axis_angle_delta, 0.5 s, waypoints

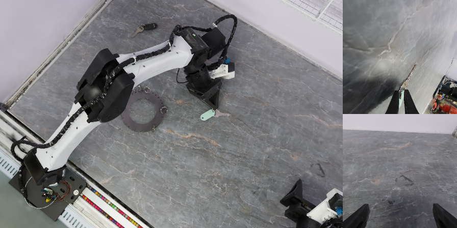R 374 -311 62, 89 6 -45, 7 -100 1, 90. L 440 44 20, -18 -68 -71, -15 -70 70, 6. Camera 169 7 769, 22 16 -96, 58 -81 0

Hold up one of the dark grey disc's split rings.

right position: 0.0 0.0 0.0
left position: 0.1 -0.1 0.0; rotation: -0.11 -0.58 -0.81 0.2; gripper: 0.0
